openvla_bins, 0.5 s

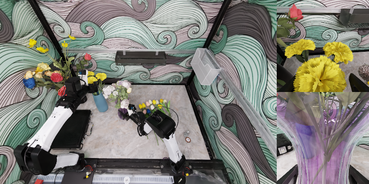R -114 122 900, -73 -54 41, 68 -56 48, 80. L -308 -67 773, 11 -51 85, 99 6 -9, 82. Camera 886, 0 -66 -75

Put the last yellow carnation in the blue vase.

128 128 128 128 128 128 163 125 151 70 140 133 133 237
